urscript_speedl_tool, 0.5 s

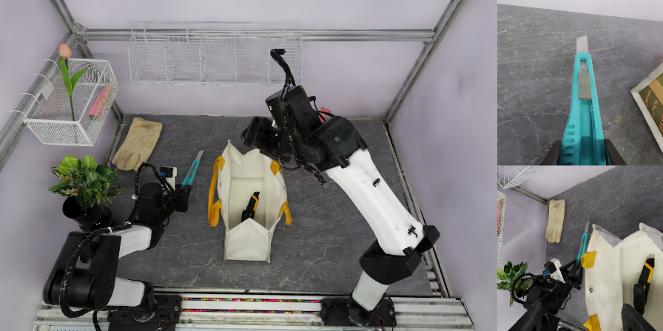R 16 536 428, -49 68 55, 80 60 -4, 66. L -218 839 468, 30 47 83, 95 -18 -24, 33. Camera 921, 0 83 55, 100 0 0

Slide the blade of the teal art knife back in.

speedl(in_tool([0.007, -0.002, -0.004, 0.03, 0.02, -0.01]), a=5) # right
rq_move(72) # right
speedl(in_tool([0.045, 0.017, -0.008, -0.09, 0.10, -0.01]), a=5) # left
rq_move(255) # left
